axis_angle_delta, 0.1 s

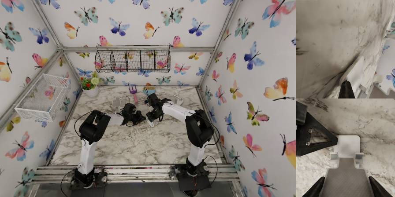R 348 -106 92, 28 16 -95, 51 -86 1, 63. L 383 -45 19, 23 -76 -60, 20 -57 80, 0. Camera -127 -23 875, 64 -6 -77, -9 -100 0

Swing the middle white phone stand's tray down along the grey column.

right position: -3.5 -1.9 -1.3; rotation: -0.50 0.87 0.00 11.3; gripper: 4.6
left position: -0.9 1.1 -2.6; rotation: 0.75 0.61 0.25 5.5
